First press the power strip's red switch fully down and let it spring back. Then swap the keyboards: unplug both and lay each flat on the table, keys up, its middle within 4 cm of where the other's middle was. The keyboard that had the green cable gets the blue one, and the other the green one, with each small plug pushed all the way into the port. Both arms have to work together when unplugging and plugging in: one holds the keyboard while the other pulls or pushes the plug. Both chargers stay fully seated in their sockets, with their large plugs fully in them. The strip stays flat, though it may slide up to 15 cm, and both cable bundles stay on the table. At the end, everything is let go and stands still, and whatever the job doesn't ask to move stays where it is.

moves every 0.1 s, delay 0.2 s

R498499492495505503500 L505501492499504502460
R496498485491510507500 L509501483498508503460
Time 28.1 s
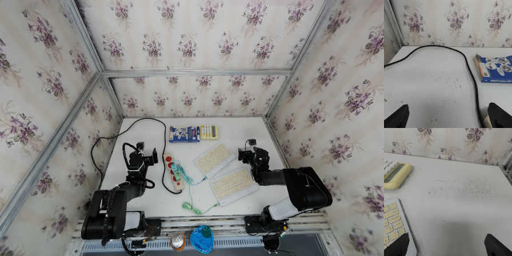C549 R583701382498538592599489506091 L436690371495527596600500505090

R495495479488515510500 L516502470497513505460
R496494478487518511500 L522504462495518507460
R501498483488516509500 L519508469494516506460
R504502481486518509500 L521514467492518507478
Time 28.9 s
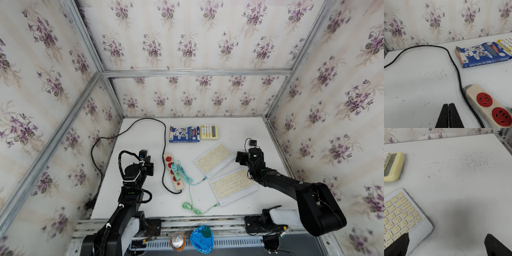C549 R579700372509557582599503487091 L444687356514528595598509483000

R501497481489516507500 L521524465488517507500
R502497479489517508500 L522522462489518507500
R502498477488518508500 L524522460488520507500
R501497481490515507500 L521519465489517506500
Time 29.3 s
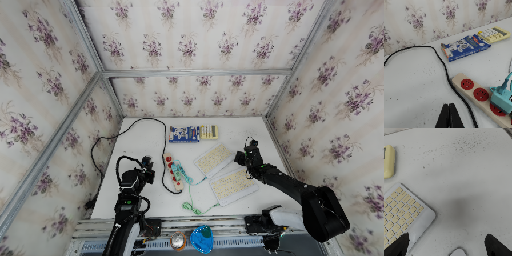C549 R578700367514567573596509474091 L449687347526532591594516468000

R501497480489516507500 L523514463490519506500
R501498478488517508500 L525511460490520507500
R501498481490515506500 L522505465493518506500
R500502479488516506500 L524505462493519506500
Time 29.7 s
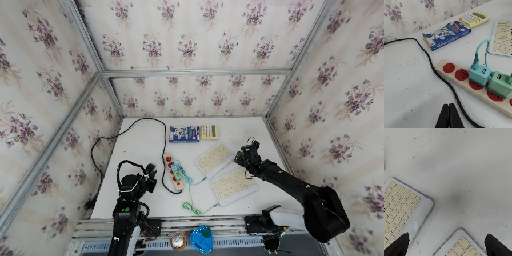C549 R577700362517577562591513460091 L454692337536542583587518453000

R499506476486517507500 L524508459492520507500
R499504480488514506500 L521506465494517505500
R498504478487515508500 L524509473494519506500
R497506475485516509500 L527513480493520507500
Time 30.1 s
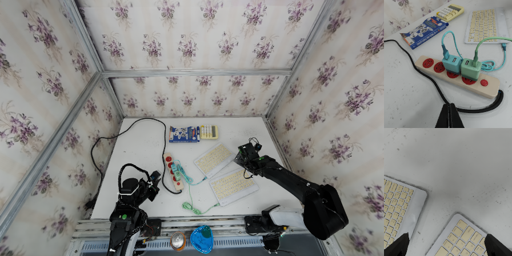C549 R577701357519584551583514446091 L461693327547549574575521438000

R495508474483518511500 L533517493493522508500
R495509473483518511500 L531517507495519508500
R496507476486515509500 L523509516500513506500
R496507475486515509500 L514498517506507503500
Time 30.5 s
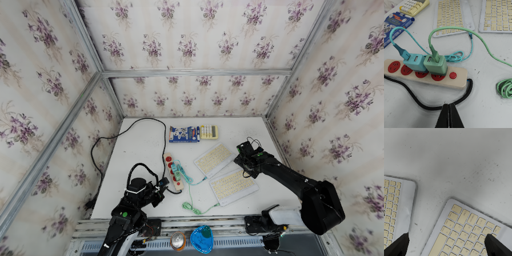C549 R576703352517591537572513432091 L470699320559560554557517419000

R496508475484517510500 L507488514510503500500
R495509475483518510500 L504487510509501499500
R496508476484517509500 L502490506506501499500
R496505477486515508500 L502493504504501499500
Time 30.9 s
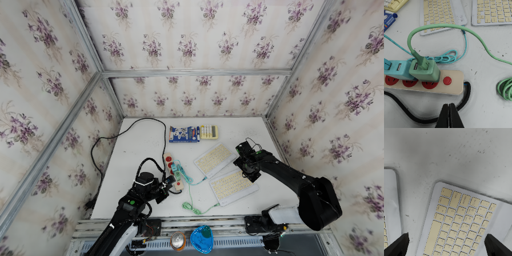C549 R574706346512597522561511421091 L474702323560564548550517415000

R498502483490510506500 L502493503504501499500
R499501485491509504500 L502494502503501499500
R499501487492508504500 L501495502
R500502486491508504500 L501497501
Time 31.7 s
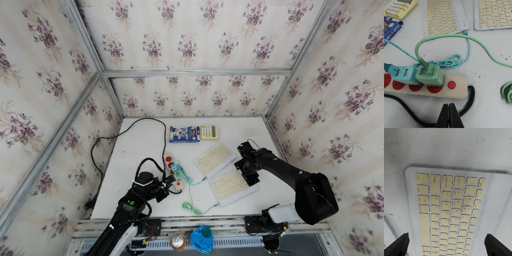C549 R572710340501600505543504410091 L474700324560562551549521416000

R502499490494503500500
R503499491495502499500
R503499492495502499500
R504499492496501499500
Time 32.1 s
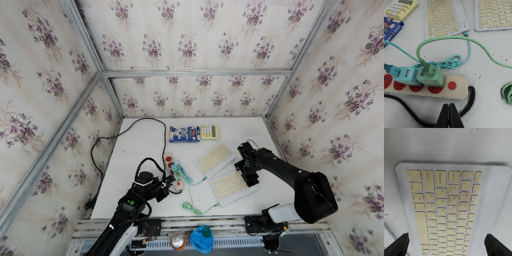C549 R571710338499600502540502408091 L475700324561561551549521416000

R503499493496501499500
R502498496
R501498498
R500499500
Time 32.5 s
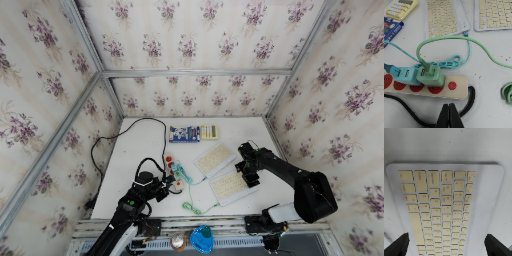C549 R572711336500600498539499408091 L475700324561561551549521416000

hold
hold
hold
R500504502 L504506503
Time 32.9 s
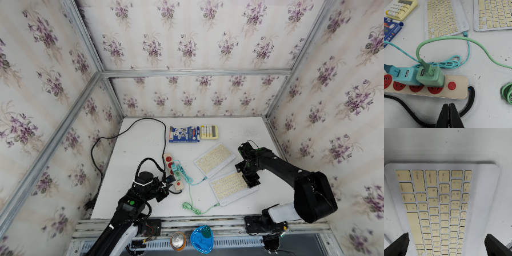C549 R572710336500600498539498408091 L475700324561561551549521415000

R501509503 L508511506
R501514504501501500500 L512517509
R501517504 L512523513
R501521501 L511525515501495500500
R501523500 L510521518502495500500
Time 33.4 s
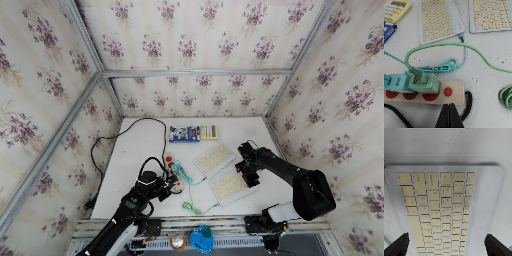C549 R572712337500600497538498407091 L478702325563562547545520413000

R501518500 L506511516504494499500
R500517501 L503508515505494499500
R500516501 L501509511505495499500
R501514500 L499510508504496499500
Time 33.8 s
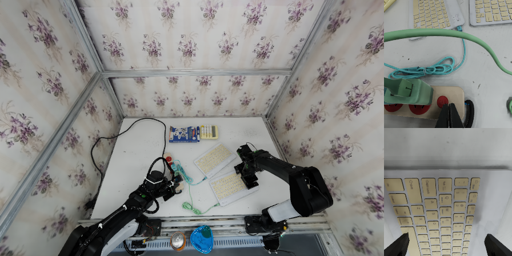C549 R573717337500600497538497407091 L482710327562564545545518413000

R501514499 L497511505502496500500
R501513499 L496509503502496500500
R501515498 L496507503502496500500
R501513497 L495509501501496501500
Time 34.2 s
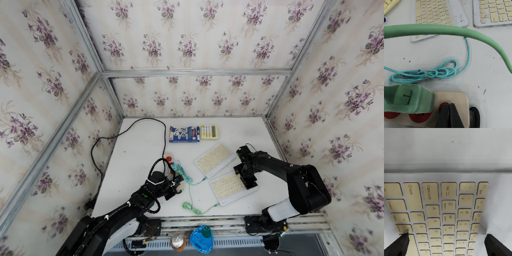C549 R572720338500600498537498407091 L483712329562562547546520414000

R501509498 L494512500500497501500
R501509497 L494513500500497501500
R502509496 L494514499499497501500
R502509496 L495513499
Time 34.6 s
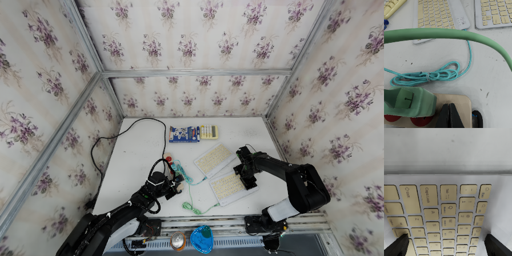C549 R572721338500600498537498407091 L484712330562561549547521414000

R502509496 L495510499
R502509496 L494510498499497501500
R502509496 L493510497499497502500
R502509496 L493510497498497502500
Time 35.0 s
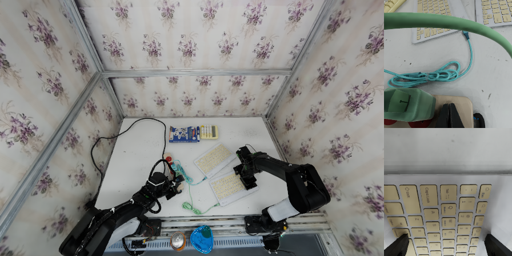C549 R572721338500600498537498407091 L484713330563560549547521414000

R502509496 L492511497498497502500
R502509496 L492511497498497502500
R502509496 L493510496498497502500
R502509496 L493510496497497503500
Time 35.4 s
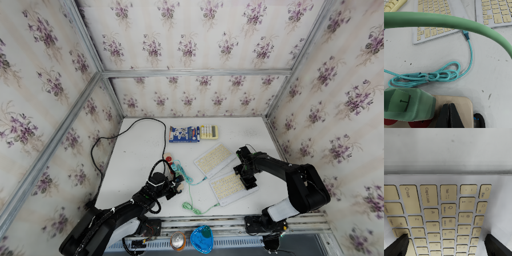C549 R572721338500600498537498407091 L484713330563560549547521414000

R502509496 L494510496496498503500
R502509496 L494510496496498503500
R502509496 L494510496497498503500
R502509496 L494510496497498503500
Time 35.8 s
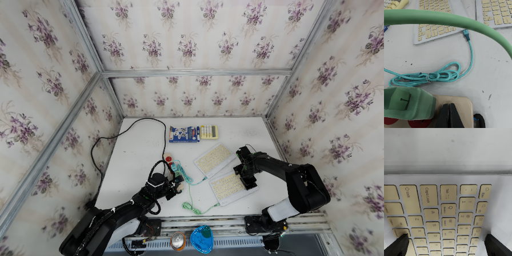C549 R572721338500600498537498407091 L484713330564559550548522415000

R502509496 L495509496497499503500
R502509496 L495509496497499503500
R502509496 L496507497497499503500
R502509496 L496506497497499503500
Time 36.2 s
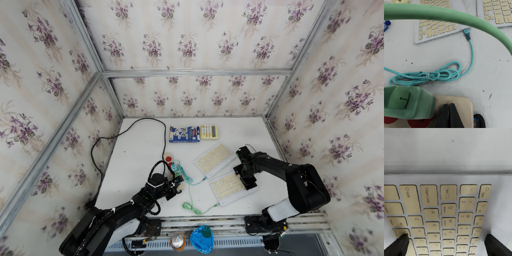C549 R572721338500600498537498407091 L484714330563559551548522415000

R502509496 L497506497497499502500
R502509496 L497506497498500502500
R502509496 L499504498
R502509496 L499504498
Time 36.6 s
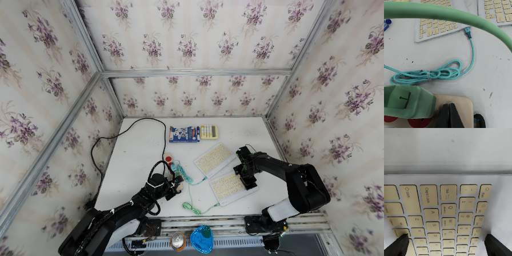C549 R572721338500600498537498407091 L483714330562559551549522416000

R502509496 L499504498
R502509496 L499504498
R502509496 L499504498
R502509496 L499504498
R502509496 L499504498
R502509496 L499504498
R502509496 L499504498
R502509496 L499504498
R502509496 L496496496
R502509496 L494488495
R502509496 L491477491
R502509496 L493464492
R502509496 L500448496498503502500
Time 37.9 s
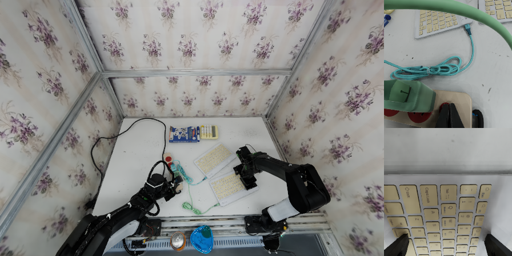C549 R572721338500600498537498407091 L481714329560562551550521416000

R502509496 L508431502499505502500
R502509496 L526433502499506503526
R502509496 L539447496498506504526
R502509496 L545463492496506504518
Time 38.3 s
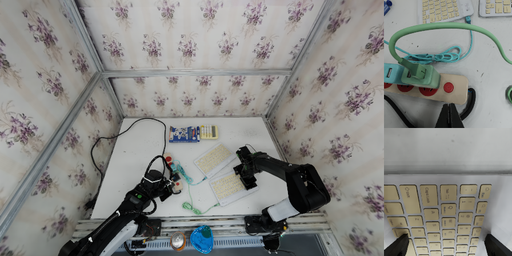C549 R572721338500600498537498407091 L477704326552572546551518416004

R502509496 L547468497497501502500
R502509496 L552465503500498498500
R502509496 L559463503501498495500
R502509496 L550464507503497490500
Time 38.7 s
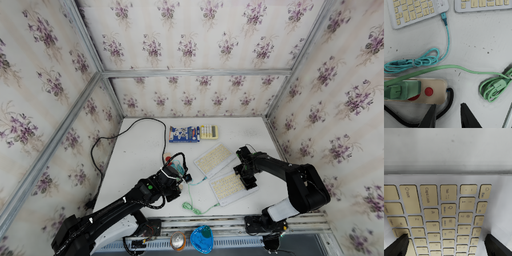C549 R572721338500600498537498407091 L486701319539587530540514409026

R502509496 L552465506502497490500
R502509496 L557466502501498491500
R502509496 L569466498499500492500
R502509496 L559468501500499489500
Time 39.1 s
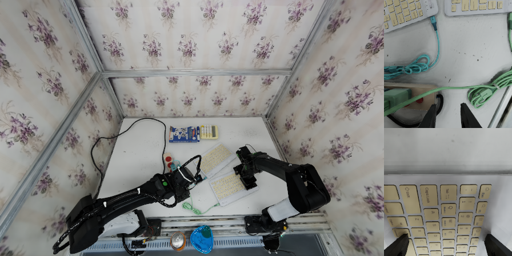C549 R572721338500600498537498407091 L493700317531591527540514409026

R502509496 L556475499498498490500
R502509496 L557481495496498492500
R502509496 L567485492494500493500
R502509496 L558484494496500490500
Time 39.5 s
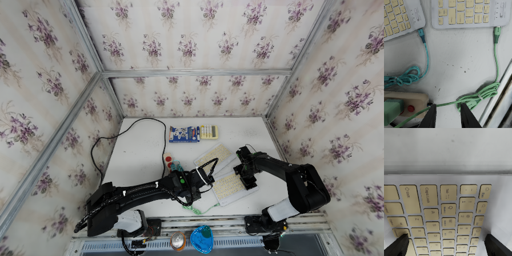C549 R572721338500600498537498407091 L505698314521595523538513409026

R502509496 L553491493495499490500
R502509496 L552498491493499491500
R502509496 L559506488491500493500
R502509496 L554501490493501490500
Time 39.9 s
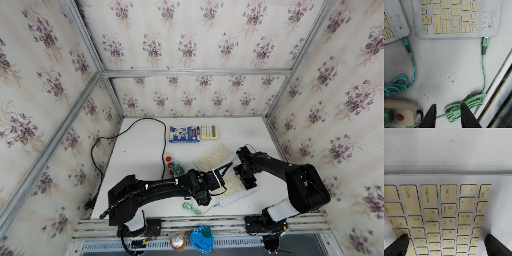C549 R572721338500600498537498407091 L514701312512598517538511408026

R502509496 L551502489493501489500
R502509496 L549501490493500489500
R502509496 L552504490492500489500
R502509496 L551505489492500489500
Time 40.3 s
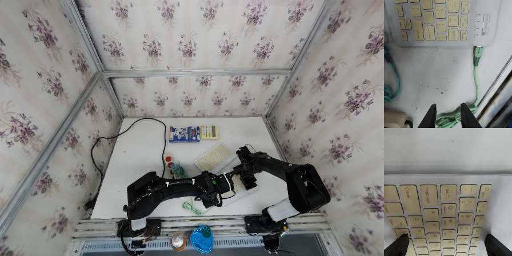C549 R572721338500600498537498407091 L520708309503599512537510408026

R502509496 L545503492494500487500
R502509496 L543499494496500485500
R502509496 L541498496497500484500
R502509496 L542497497497501483500
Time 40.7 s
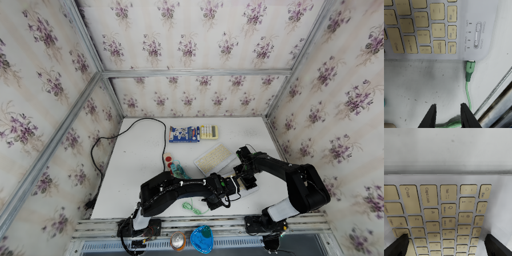C549 R572721338500600498537498407091 L524714307497600507537508407026

R502509496 L543497498497501483500
R502509496 L543498498497501482500
R502509496 L543498498497501482500
R502509496 L542497498497501482500
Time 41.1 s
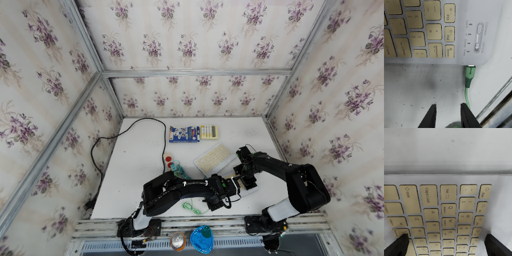C549 R572721338500600498537498407091 L525717307496600506537507407026

R502509496 L540495497497501483500
R502509496 L538494497497501484500
R502509496 L537493497497501484500
R502509496 L537492497498501484500
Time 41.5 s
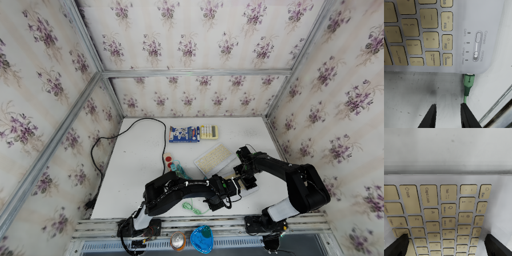C549 R572721338500600498537498407091 L526718307498600506537507407026

R502509496 L537491497498501484500
R502509496 L537491497498501484500
R502509496 L535491498498500485500
R502509496 L530491500499500487500
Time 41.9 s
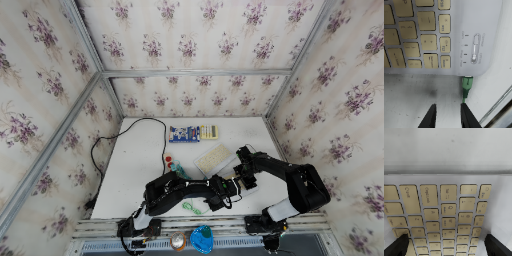C549 R572721338500600498537498407091 L527719307499600506537505407026

R502509496 L523493501500500490500
R502509496 L514496502500500493500
R502509496 L507498501500500496500
R502509496 L503499501
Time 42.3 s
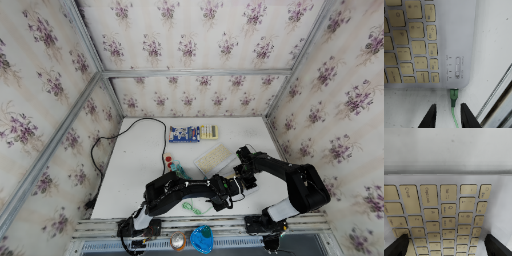C549 R572721338500600498537498407091 L534717306509600504537500407026

R502509496
R502509496 L498499501
R502509496 L497499501
R502509496 L498499501
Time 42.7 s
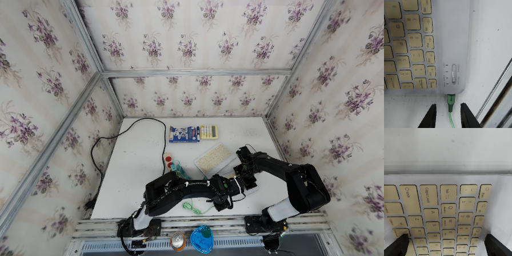C549 R572721338500600498537498407091 L535717306512599503537499407026

R502509496 L497500500
R502509496 L498500500
R502509496 L498500500
R502509496 L498500500
R502509496 L498500500
R502509496 L498500500
R502509496 L497503498
R502509496 L497506497
R502509496 L497507495500499500500
R502509496 L500504497
R502509496 L503504498
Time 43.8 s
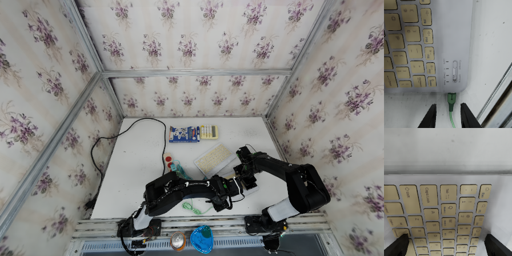C549 R572721338500600498537498407091 L534718306510599503537499407026

R502509496 L504505499
R502509496 L504505500
R502509496 L504505500
R502509496 L504504500
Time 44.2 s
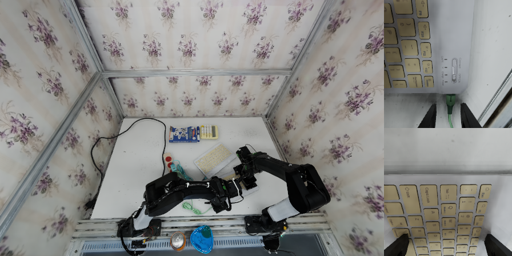C549 R572721338500600498537498407091 L533720305510599503538499407026

R502509496 L504503500
R502509496 L503503499
R502509496 L502503499
R502509496 L502503499
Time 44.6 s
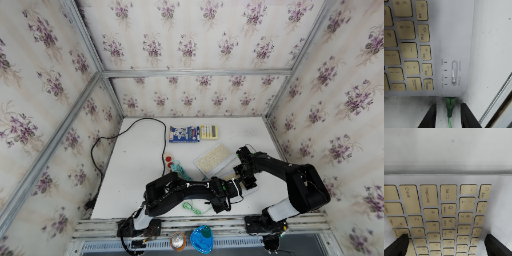C549 R572721338500600498537498407091 L534721305511599503538499407026

R502509496 L501503499
R502509496 L501503499
R502509496 L500503500
R502509496 L500502500
R502509496 L500502500
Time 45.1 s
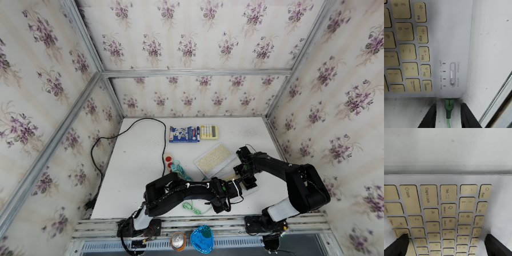C549 R572721338500600498537498407091 L534721305512599503538499407026

R502509496 L499502500
R502509496 L499502500
R502509496 L499502500
R502509496 L499502500
R502509496 L499502500
R502509496
R502509496
R502509496
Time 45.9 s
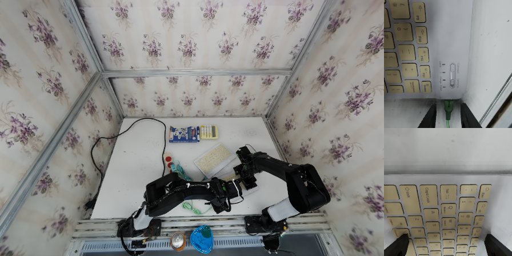C549 R572721338500600498537498407091 L534721305512599503538499408026

R502509496
R502509496 L500500500500500500474
R502509496 L500500500500500500474
R502509496 L500500500500500500491
R502509496 L500500501501500500492
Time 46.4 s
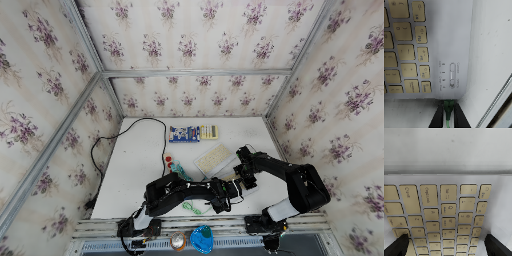C549 R572721338500600498537498407091 L534721305512599503538499408010

R502509496 L500500500501500500492
R502509496 L500500501501500500492
R502509496 L495500498
R502509496 L490500496
R502509496 L485500494
R502509496 L481500492
R502509496 L476500492499499503492
R502509496 L472500492498499505492
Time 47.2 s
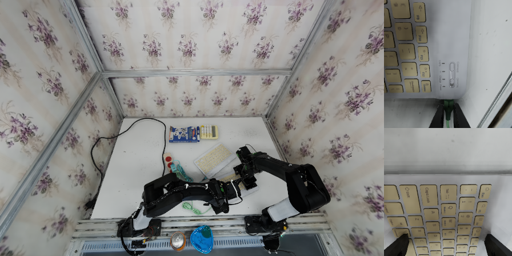C549 R572721338500600498537498407091 L534721305515599505538499407009

R502509496 L470500492497499507492
R502510496 L467500493497500509492
R502510496 L465500495496500510492
R502510496 L463500495496500511492
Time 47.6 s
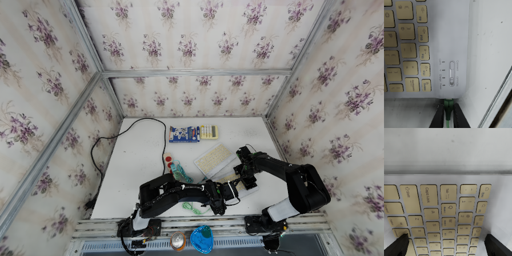C549 R572721338500600498537498407091 L534721305521598507538499407009

R502510496 L460500496496500511492
R502510496 L458500498496500512492
R502510496 L459500497496500513492
R502510496 L461500497496500514492
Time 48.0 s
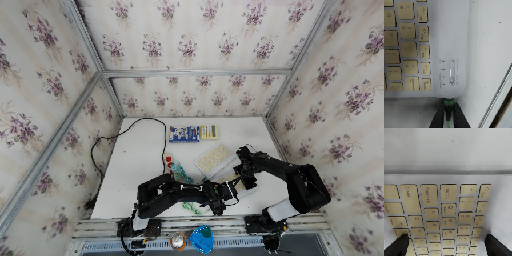C549 R572721338500600498537499407091 L533721305524597507538498407009

R502510496 L465500497497500513493
R503509496 L475499498498501509493
R503509496 L479499498498501507493
R502509495 L479499498498501507493
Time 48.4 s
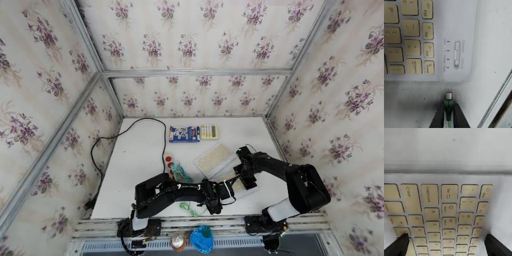C549 R572721338499600499537499407091 L529721305518598505539498408009

R502509495 L482499499499500506493
R502509496 L488499499499500504493
R503509496 L494499499
R503509496 L498499500
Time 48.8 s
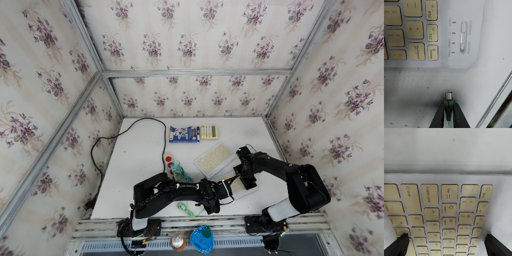C549 R572721338499600499537499407091 L524721304513599504538499408009

R502509495
R502509495
R503509496
R503509496 L502499501
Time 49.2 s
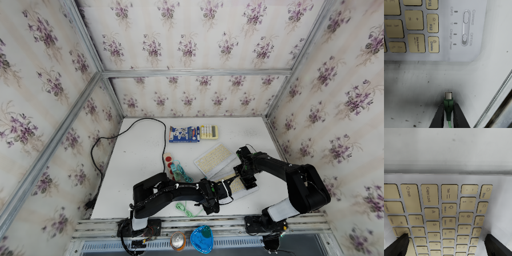C549 R572721338499600499537499407091 L523721304512599504538499408009

R502509496 L502499501
R502509495 L502499501
R503509496 L502499501
R503509496 L502499501
R502509496 L502499501
R502509495 L502499501500500499519
R503509496 L502499501500500499519
R502509496 L502499501500500499515
R502509496 L506498501
R502509496 L507498501
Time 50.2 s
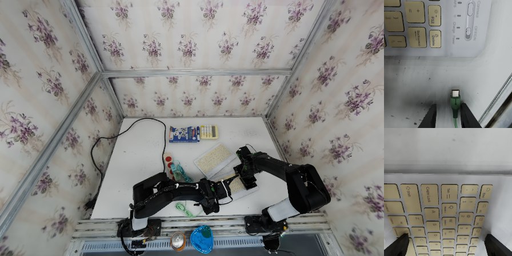C549 R572721338499600499537499407091 L521722304510599503539499408026

R503509496 L507498501
R503509496 L507487500
R502509496 L506477500
R502501496 L503463501501500497500
R502493497 L498454501501500497500
R500484498 L483458501503500493500
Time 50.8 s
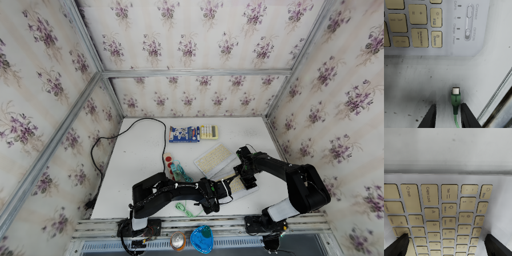C549 R572721338499600499537499407091 L522719304511599503539499408026

R499475500 L470466502505499490500
R497470502 L462477502505499489500
R489474497 L462482503506499487500
R481481490500498499500 L468483505507499485500
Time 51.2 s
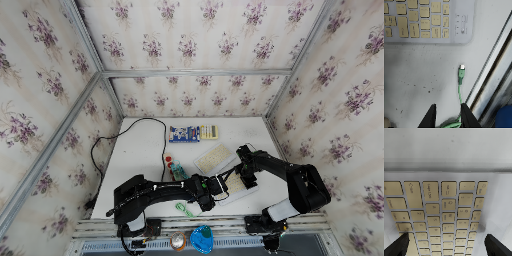C549 R572718338500600497537498407091 L516706304520598507539499408026

R474486485500497499500 L469482506508500483500
R468489485500497499500 L471480506508500483500
R465490486501498500500 L471480506508500482500
R462492486502498500500 L471481504507501483500
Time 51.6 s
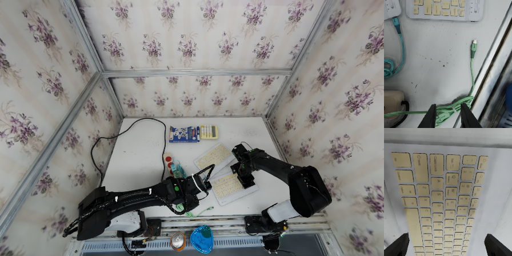C549 R566714336500600497540497409091 L501700305533593515542500409026

R461494484501499500500 L483488501504502488500
R460496483501499500500 L496494498501504494500
R461497485500499500500 L505501496498505498500
R460497485 L505505496497504500500
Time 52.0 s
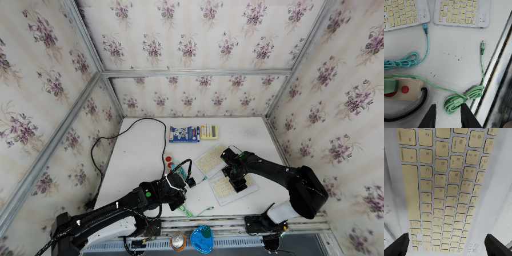C549 R553713331500600498546498411091 L491693308547584526545502411026

R459497485500500500500 L505503497498503499500
R460497484501499500500 L505501497
R460497484501499500500 L504501498
R461497484500499501500 L504500499
